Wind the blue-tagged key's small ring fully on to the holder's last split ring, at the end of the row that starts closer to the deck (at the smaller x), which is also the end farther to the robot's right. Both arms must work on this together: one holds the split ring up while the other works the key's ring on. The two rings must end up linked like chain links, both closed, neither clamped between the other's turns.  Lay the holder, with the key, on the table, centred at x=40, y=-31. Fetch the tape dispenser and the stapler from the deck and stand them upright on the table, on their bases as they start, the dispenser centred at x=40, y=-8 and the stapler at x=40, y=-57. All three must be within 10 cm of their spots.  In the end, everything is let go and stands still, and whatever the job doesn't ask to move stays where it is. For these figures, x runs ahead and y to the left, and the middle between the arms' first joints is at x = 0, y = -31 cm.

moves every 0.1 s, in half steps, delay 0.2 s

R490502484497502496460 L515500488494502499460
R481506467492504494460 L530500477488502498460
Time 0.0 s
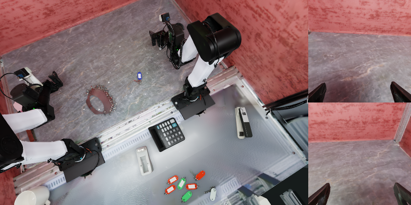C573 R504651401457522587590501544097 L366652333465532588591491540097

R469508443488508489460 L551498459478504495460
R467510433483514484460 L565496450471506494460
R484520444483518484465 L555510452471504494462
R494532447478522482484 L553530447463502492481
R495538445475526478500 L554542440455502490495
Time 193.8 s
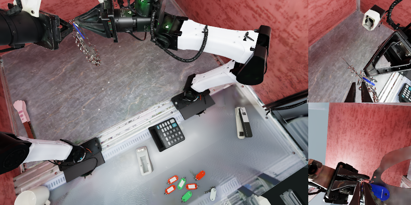C573 R449572328402487487486599508002 L444573326527568568593500462007

hold
hold
hold
hold
hold
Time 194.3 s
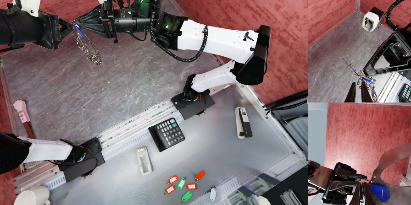C573 R449572328402488487487599508002 L444573326528568568593500462007

hold
hold
hold
hold
hold
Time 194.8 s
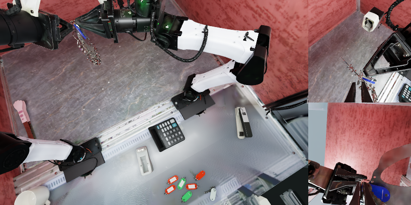C573 R449572328402488487487599508002 L444573326528568568593500462007

hold
hold
hold
hold
hold
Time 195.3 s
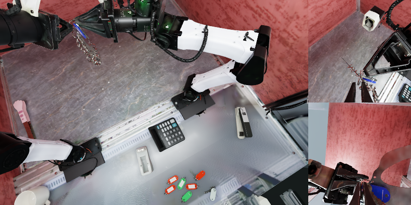C573 R449572328402487487486599508002 L444573326528568568593500462007

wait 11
L499502502
hold
L500502504
L500502504
L500502504
L502502505
L502502505
L503502504
L503502504499502502495
L503502504499502502495
L502502505
L502502505
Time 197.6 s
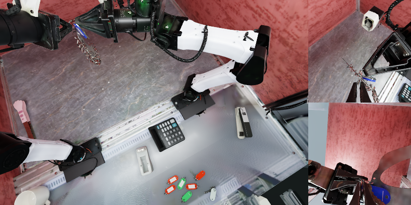C573 R449572329402487487486599508002 L444573325528568568593500462003

L502502505
L502502505500500500505
L502502505
L502502505
L503502504
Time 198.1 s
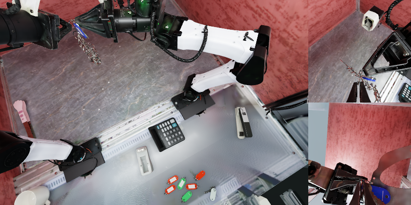C573 R449572329402487487486599508002 L444573325528568568592500462003

L503502504
L503502504
L503502504
L503502504
L503502504
L501502503
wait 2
R500498496
